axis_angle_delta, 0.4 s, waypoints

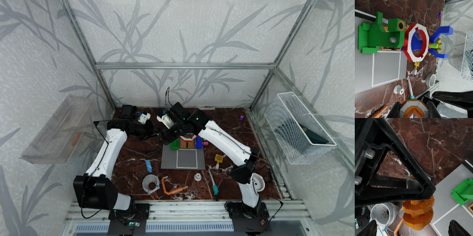R 285 116 275, 20 55 -81, 72 -64 -26, 78. L 319 154 262, 27 -74 -61, 8 -62 78, 26. Camera -111 61 894, 64 -1 -77, -1 -100 0

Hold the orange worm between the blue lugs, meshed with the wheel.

right position: 1.0 1.6 -2.2; rotation: -0.16 -0.52 -0.84 0.4; gripper: 7.8
left gripper: 0.0
